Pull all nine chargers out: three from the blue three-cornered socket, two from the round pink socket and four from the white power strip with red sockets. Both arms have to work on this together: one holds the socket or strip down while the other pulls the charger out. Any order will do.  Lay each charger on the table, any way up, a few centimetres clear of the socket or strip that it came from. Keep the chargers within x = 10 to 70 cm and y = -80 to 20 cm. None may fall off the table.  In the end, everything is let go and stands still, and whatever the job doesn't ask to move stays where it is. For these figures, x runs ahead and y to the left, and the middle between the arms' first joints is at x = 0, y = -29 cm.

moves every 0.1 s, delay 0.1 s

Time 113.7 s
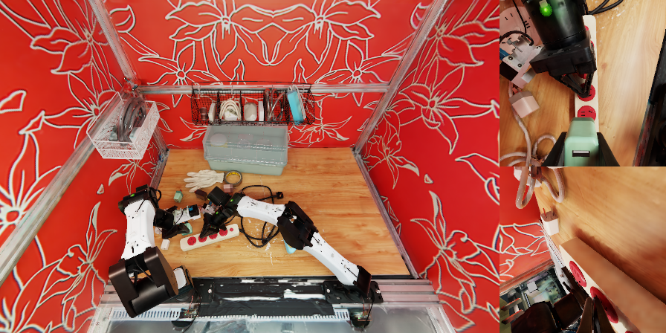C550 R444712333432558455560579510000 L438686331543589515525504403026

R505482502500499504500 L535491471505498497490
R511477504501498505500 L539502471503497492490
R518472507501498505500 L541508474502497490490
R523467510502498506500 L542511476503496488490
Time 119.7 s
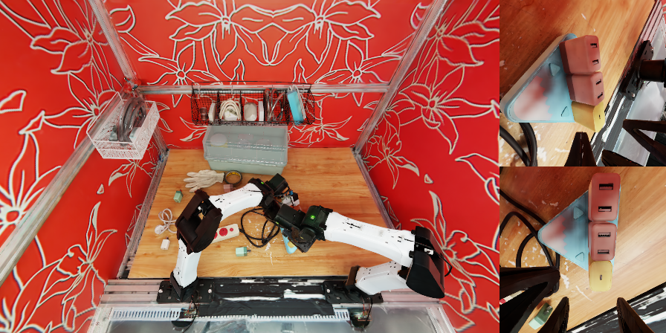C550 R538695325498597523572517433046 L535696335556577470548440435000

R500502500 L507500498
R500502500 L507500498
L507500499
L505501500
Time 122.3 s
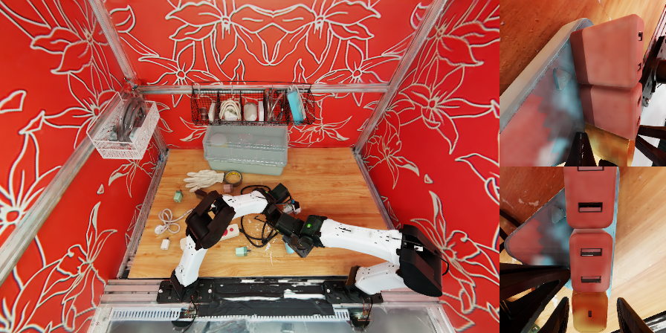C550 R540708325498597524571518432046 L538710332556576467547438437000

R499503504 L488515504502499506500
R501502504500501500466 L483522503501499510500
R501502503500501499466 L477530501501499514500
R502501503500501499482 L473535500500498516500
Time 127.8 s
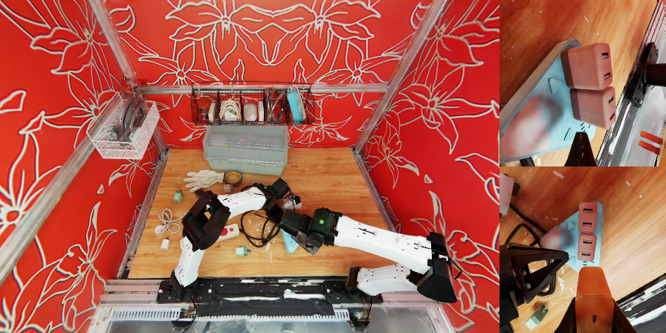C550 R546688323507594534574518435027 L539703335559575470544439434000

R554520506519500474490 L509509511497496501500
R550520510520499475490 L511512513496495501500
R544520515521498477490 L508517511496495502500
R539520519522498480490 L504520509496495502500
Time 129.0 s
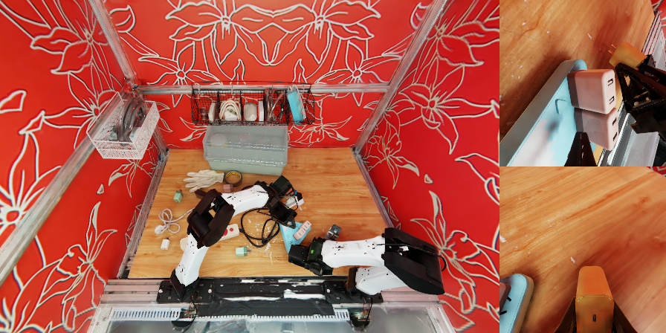C550 R576713329547560564580500441027 L543705339561574471546437437000

R500507509507497497490 L500502502
R501503507505498497490
R503502504502498496525
R504500501501499496525
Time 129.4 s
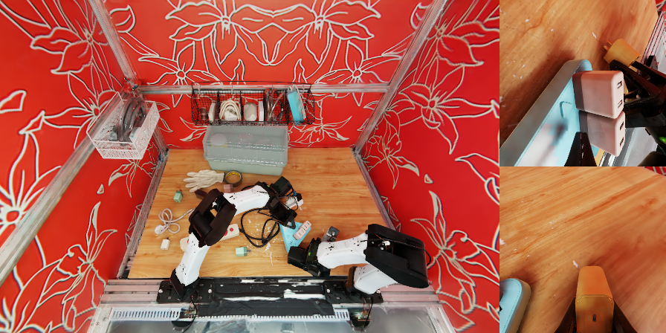C550 R575716331547555569581504442029 L543706340560574471547437438000

R506487499500499496518
R507474498499499495500
R504464496495499500500
R501460493490500504500
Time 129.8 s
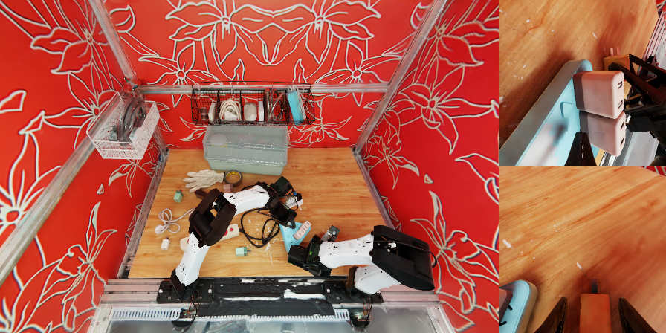C550 R574712332545556570581507442050 L543706340560574471547437438000

R499467489484500506500
R499475485479500506500
R496484485477499506500
R492489486476498508500
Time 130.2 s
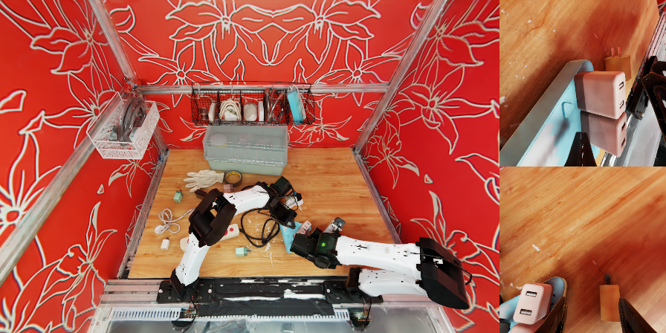C550 R570701332536566566579517440050 L543706340560575471548438438000

R488492488477498510500
R484493490477497512500
R481493493478497513500
R479493494479497515500
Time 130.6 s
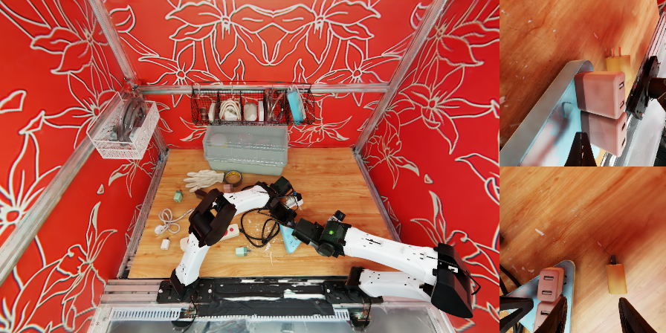C550 R565697330526582552575517436050 L543706340560575471548438438000

R476493496479496516500
R475495497478496516500
R474498498479496515500
R475500497482496514500
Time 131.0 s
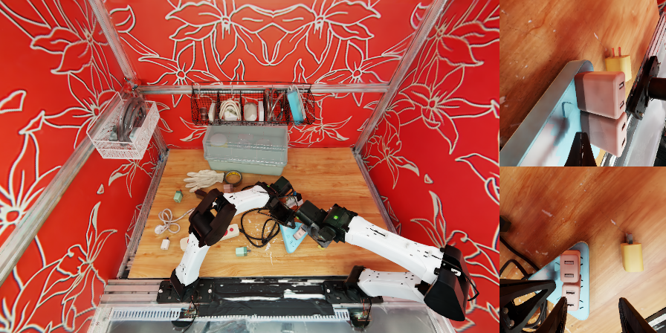C550 R558693332508594534570519431050 L543706340560575471548438438000

R478501496484496512500
R486501496489496508500
R489502498492496506500
R491505498494496505500
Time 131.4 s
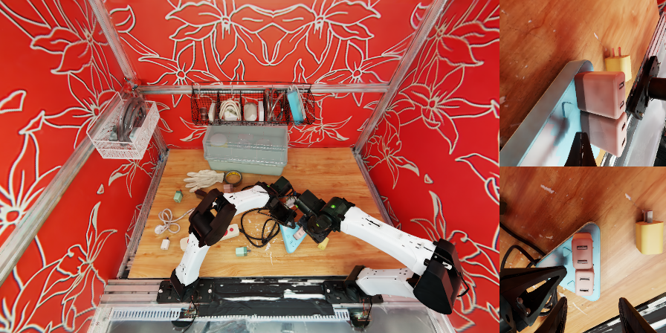C550 R552693332497598522569518429050 L543706340560575471548438438000

R491506500495497504500
R491507502496498504500
R491507503496498504500
R491508504496498504500
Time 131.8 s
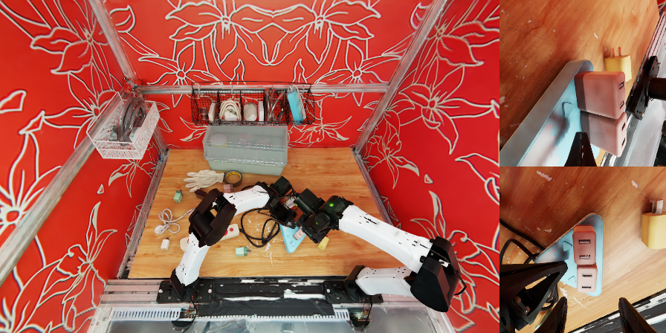C550 R550695332493598517568518429050 L543706340560575471548438438000

R493506503497498503500
R495504502498498502500
R497503501
R499502501
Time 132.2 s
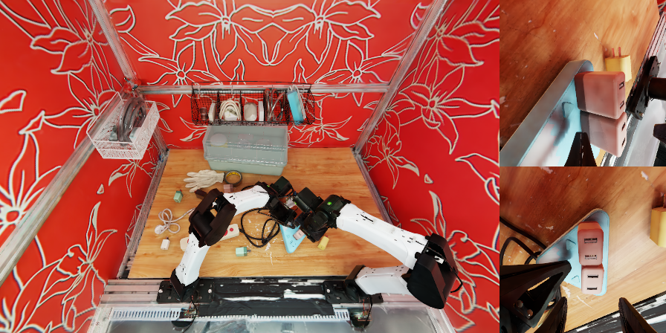C550 R548696332490598515568518429050 L543706340560575471548438438000

R500503500
R500502500
hold
hold
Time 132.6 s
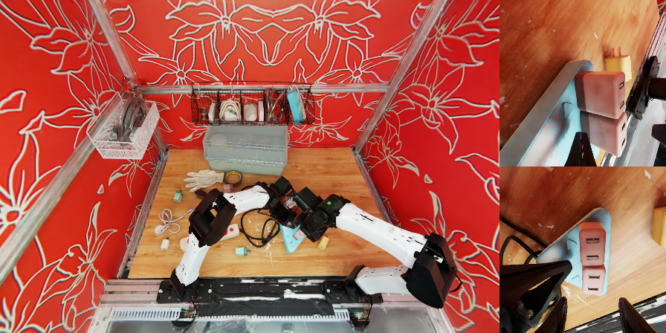C550 R548696333489598515569518430050 L543706340560575471548438438000

hold
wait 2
R499504500 L499507500
R499508500 L498514499499501500500
R498516501 L492524498499500504500
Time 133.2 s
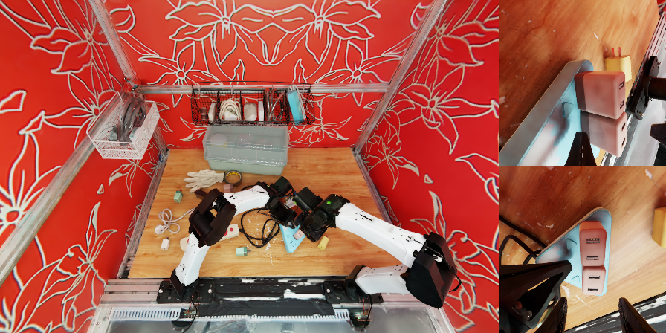C550 R548697333489598514569518430050 L543706340560575471548438438000

R498523501 L487533496498500508500
R497527502 L488529497498500507500
R495527503 L492521498499500505500
R495521504 L492520499500500505500
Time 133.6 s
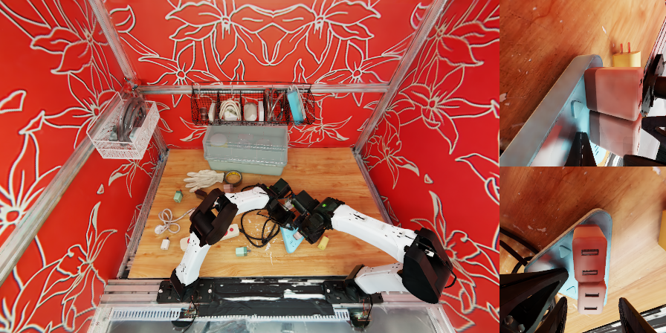C550 R548702333490599513569516430050 L542709339559575470549437439000

R495516504 L491520499500500506500
R496509503 L491520499500500506500
R497505501 L491520499500500506500
R498503500501501500463 L486528497499500509500
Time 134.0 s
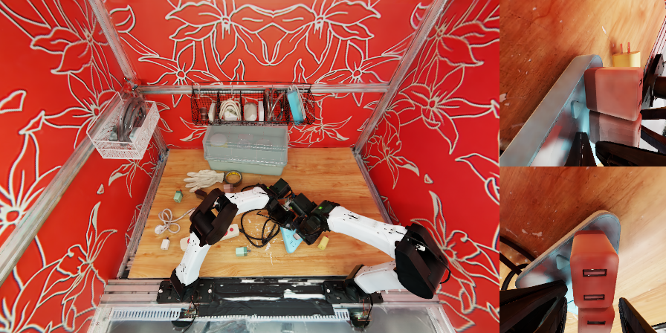C550 R547708334489598514569517430050 L542709339559575470549437439000

R500503499500501500463 L480536496498499513500
R501502498500501499479 L476542494498499516500
R501501497500501499487 L471547493498498519500
R500490499501501500487 L471546493498498519500
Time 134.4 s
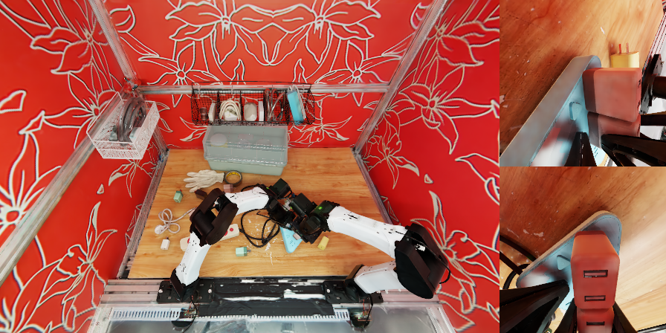C550 R546708334489598514569518430027 L542710339560574469548436439000

R500479501502501501487 L471546493498498520500
R501465500503501502490 L471546493498498520500
R503452498503501502490 L471546493499498520500
R504448497503501502490 L476539495499499517500
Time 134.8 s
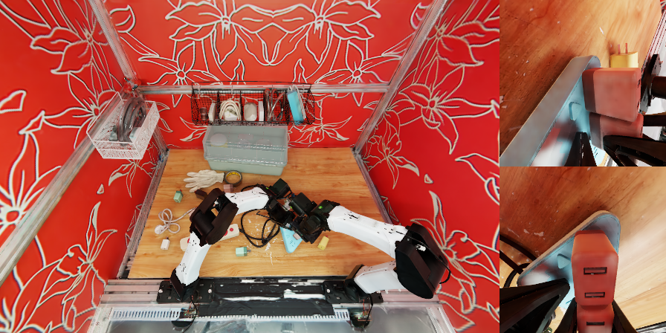C550 R547706334490599514569517430027 L542710339561573469547436440000

R505456495 L481532496500499514500
R508477491498501498490 L486525498500499511500
R509489490496501496490 L490519499501500508500
R507490493498501498490 L493514500501500506500
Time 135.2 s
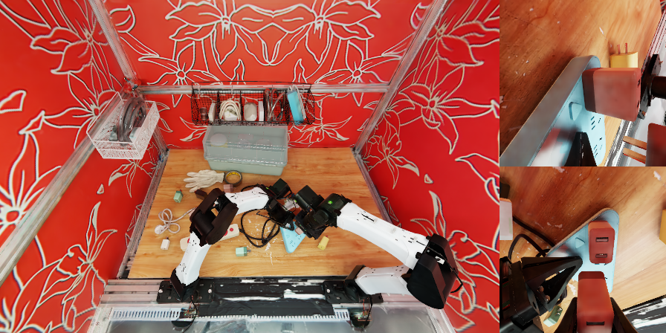C550 R547694334487598516569521430027 L542710339561573469547436440000

R504490497 L496511500501500505500
R502491498 L497509501502500504500
R501490499501501500490 L498506501502500503500
R500490499 L499503501
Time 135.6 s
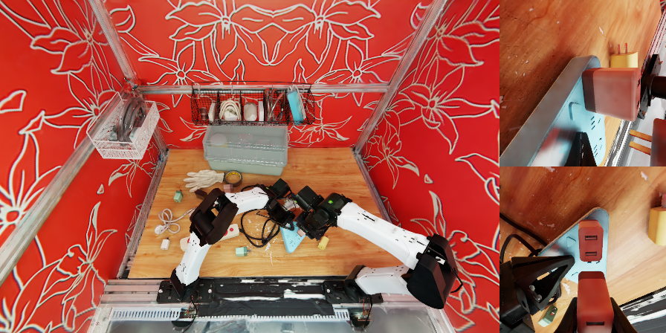C550 R548694332489598514569517430027 L542710339561573469547436440000

R501490500 L500500501502501501500
R501490500501501500490 L501498502
R501491500 L502495502502501500500
R501493500 L502494502
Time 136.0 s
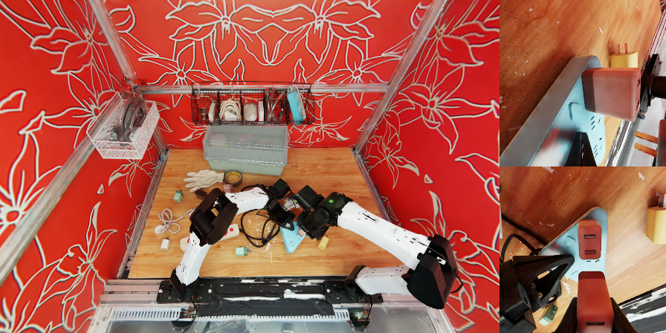C550 R548693332489598514569517429027 L542710339561573469547436440000

R501497500 L502494502
L502494502
L502494502
L502494502
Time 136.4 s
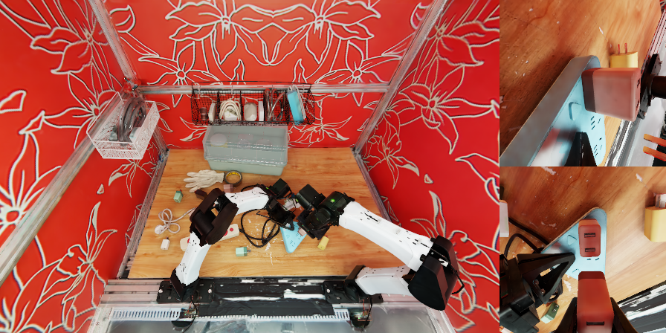C550 R549692332489598514568518429027 L542710339561573469547436440000

L502495501
L503495501
L503495500
L503496500
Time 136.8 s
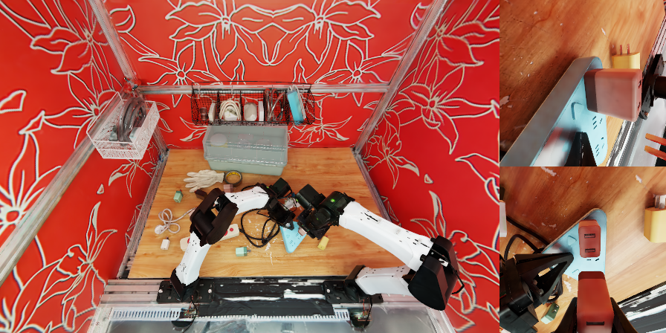C550 R549691332490598515568518429027 L542709340559575470548438438000

L503496499
L503496499
L503496499
L502496499
L502496500
L502497500
L502496499
L502497499
L502497499
L501497499
L501498499
hold
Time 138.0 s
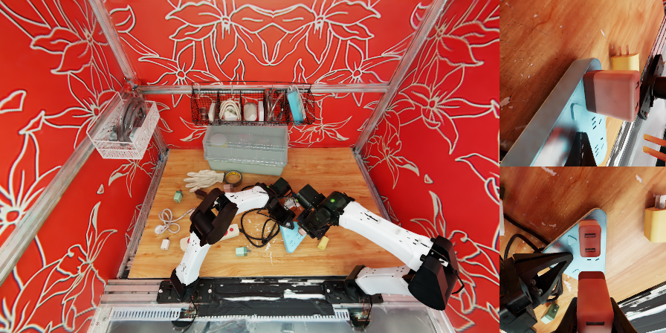C550 R549691332490598515568518429027 L542709340560575470548437438000

hold
hold
hold
R507490501504498496490 L500491500
R514479501507496492490 L500482500
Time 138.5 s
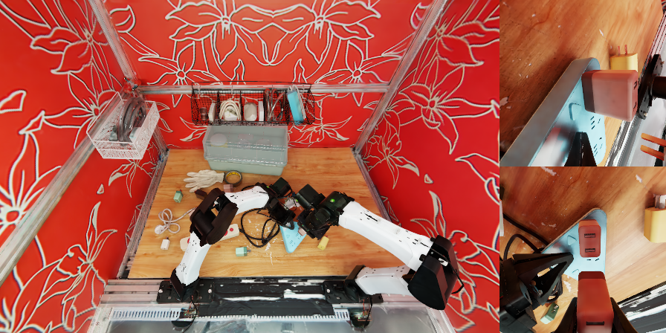C550 R549691332490598515568518429027 L542709340560574470547437438000

R530481503511494488490 L501484502
R544488503514492484490 L502488502500498500500
R541497500510493485490 L500492501
R544509502509493483490 L502496503499497502500
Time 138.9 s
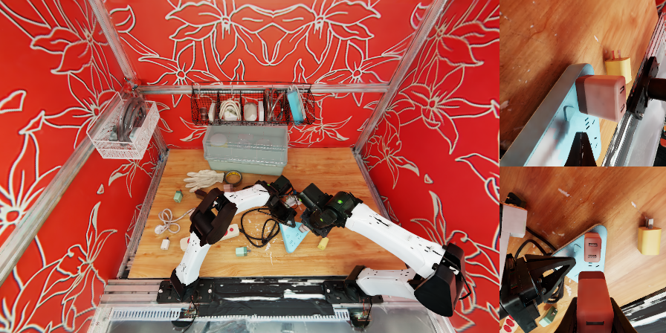C550 R554685334496596527573521435027 L543706341560574471547437438000

R546517507510493482490 L505497507499495503500
R541518507509494484490 L506498508499495503500
R539516512512492485490 L505504509498493505500
R536516519515491485490 L504510508496492507500
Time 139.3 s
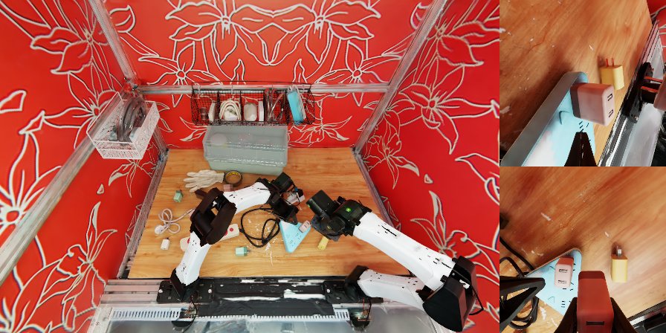C550 R566690334509594534579514441027 L545703343562573472547437439000

R532515518513492486490 L503512507496493507500
R530516522513492486490 L501512505497494506500
R529517528515491486490 L499512503498495506500
R528518526514492487490 L499511502498496505500
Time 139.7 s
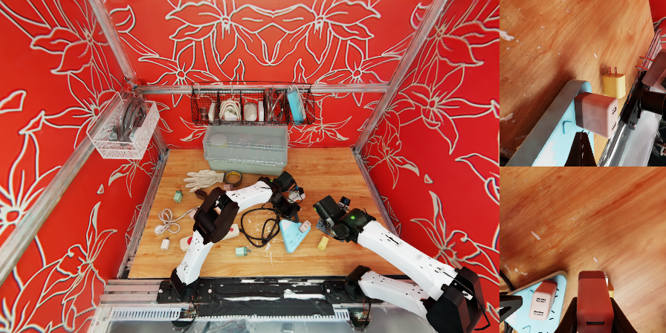C550 R575696338517588544585510448027 L547704345562574473552436443000

R525520528514492487490 L499511502499497505500
R520520533515491487490 L499510502499497504500
R518521533515492488490 L498509501500498504500
R516524532514493489490 L498508501500498504500
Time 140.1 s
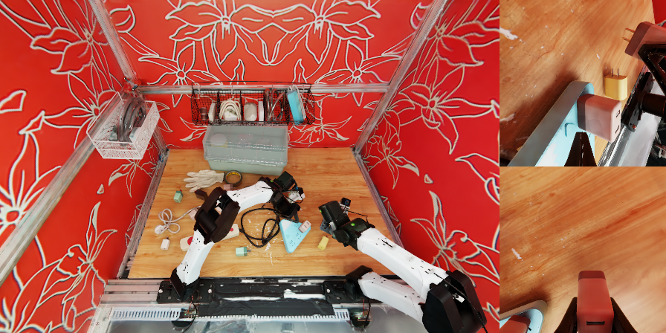C550 R583705344524581553589504454027 L547705346561574473553436444000

R512524532514494491490 L498508500500498504500
R508519526512496494490 L498508500500498504500
R504512519511497497490 L498507500500499503500
R502505512508498499490 L499505500
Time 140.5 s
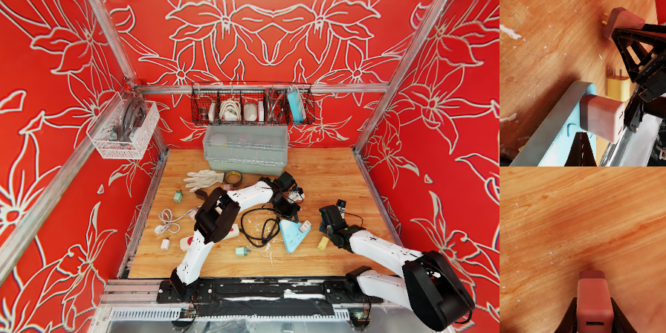C550 R586714351528575560591499459027 L547705346560575474555437445000

R503507505505499499490 L499503500
R504505501502500499525
R504504499501500499525
R504492495496502503519
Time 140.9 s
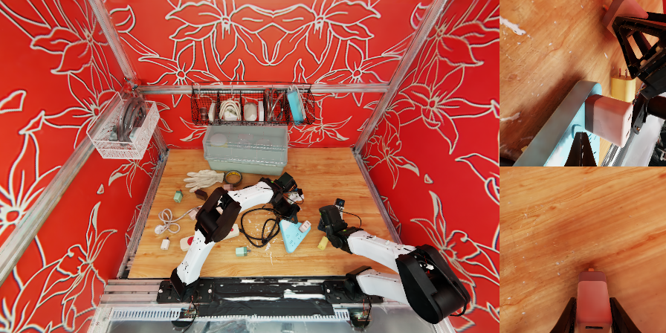C550 R586714354527571565592501460040 L546707346559576474556438445000

R504480493492503507500
R499470489488505512500
R494469482485506516500
R488484470479506518500
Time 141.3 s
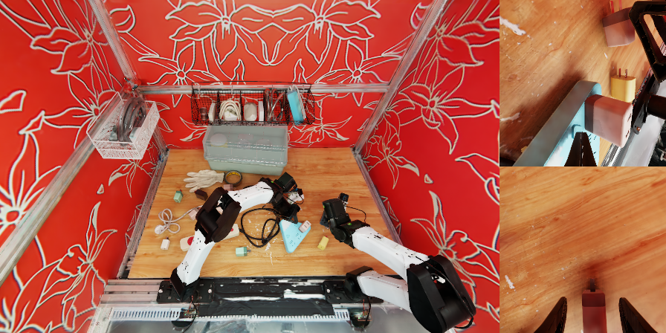C550 R586705355525575562590505457050 L546707346559576474556438445000

R485496461475507518500
R480501461473508519500
R475500464474508519500
R471499469475509520496
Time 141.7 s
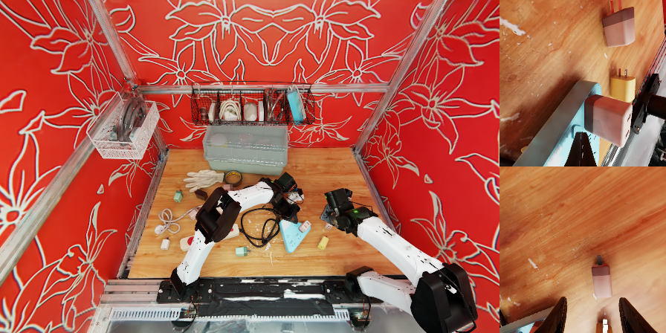C550 R581699350515587546586512450050 L546707346559576474556438445000

R467497471476508520500
R465495474476509520500
R463494476477509520500
R473497479482507515500
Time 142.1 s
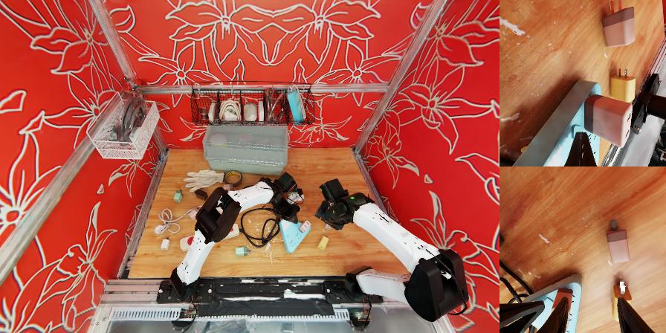C550 R573696346502595530580516443047 L546707346559576474556438445000

R475498480483506514500
R477499482484506512500
R476498485485505512500
R479498487488504510500
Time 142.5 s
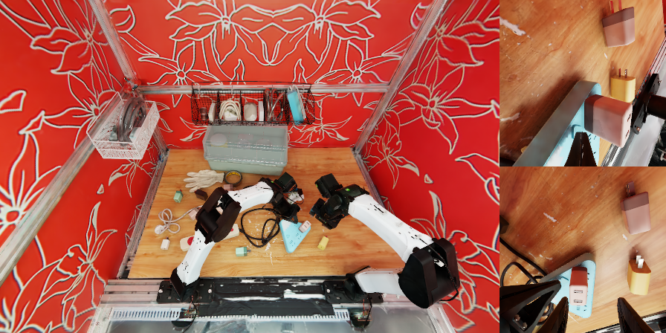C550 R564694343491598517575518436047 L546707346559576474556438445000

R484502488490504508500
R487505489491503507500
R489507491492503506500
R490508493493502506500
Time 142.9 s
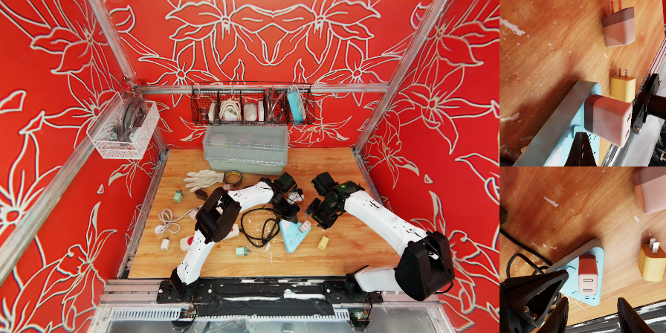C550 R559694342483598509571518432047 L546707346559576474556438445000

R490507494494502505500
R489508495494502505500
R490507495495502505500
R493505495496501504500
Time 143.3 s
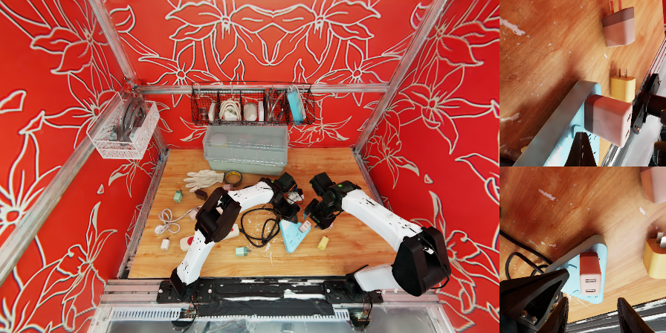C550 R557696342481598505569517430047 L546707346559576474556438445000

R495503495497501503500
R497503495497500503500
R497504495497500502500
R498503495497500502500
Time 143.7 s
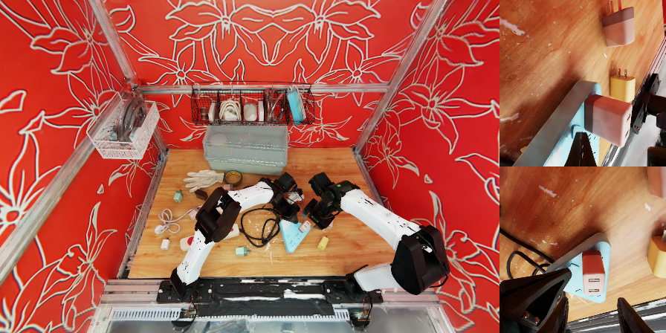C550 R556696342480598505569518429047 L547707346559576474556438445000

R499504495497500501500
R500503495
R501503496
R501503496
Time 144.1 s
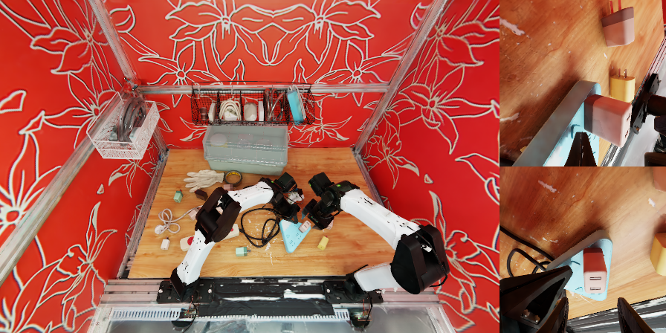C550 R555697341478597504568518429047 L547707346559576474556438445000

R501502497
R501501498
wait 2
R499504499 L500505499
R497507498 L500511498500499500500
R496515500 L493523496499498505500
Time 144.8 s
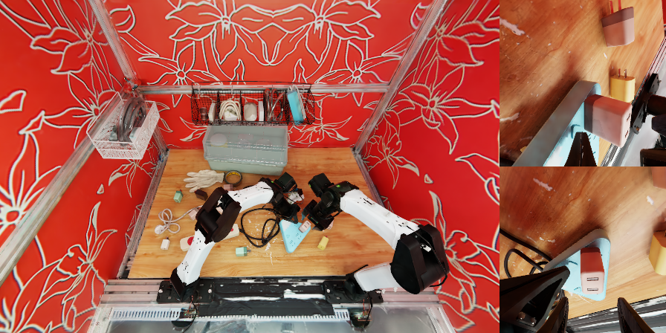C550 R555697341478597502568517429047 L547707346559576474556438445000

R495519503 L486534494497498510500
R495522507 L486530496498498509500
R494522509503500501500 L489526498499498508500
R493517511504500502500 L490522498499499507500
